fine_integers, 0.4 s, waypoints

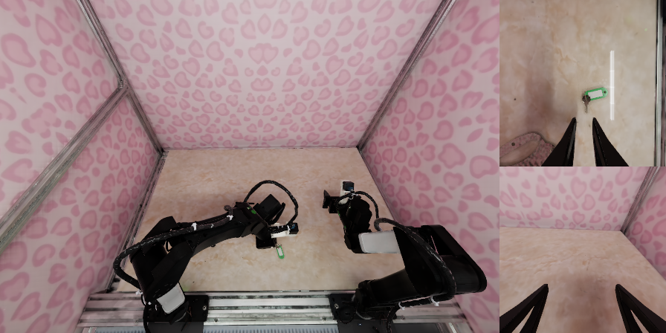R 385 -309 97, 95 -7 -29, -5 -100 6, 91. L 201 -22 67, -1 -41 -91, -100 0 1, 23. Camera -49 60 800, 64 0 -77, -1 -100 -1
38535,-30870,9749,24609,-63,18188,9120,20105,-2241,6712,19854,-19834,4215,2251

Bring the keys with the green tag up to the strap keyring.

38538,-30871,9756,24606,-64,18191,9120,19861,-4255,3750,21425,-18373,2829,1398
